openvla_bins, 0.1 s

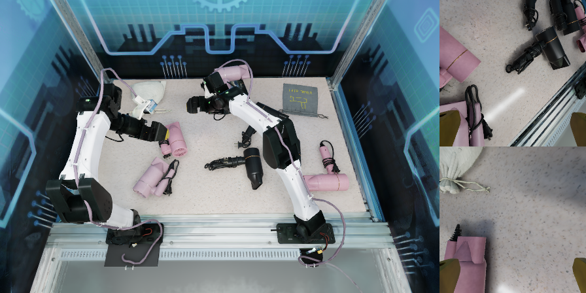R -80 -157 1046, -53 5 85, 85 -6 53, 89. L -205 -39 831, 67 22 71, 71 10 -70, 92. Camera 943, 0 -50 -87

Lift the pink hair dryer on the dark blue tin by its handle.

136 120 128 134 134 127 245 128 128 128 128 128 128 254
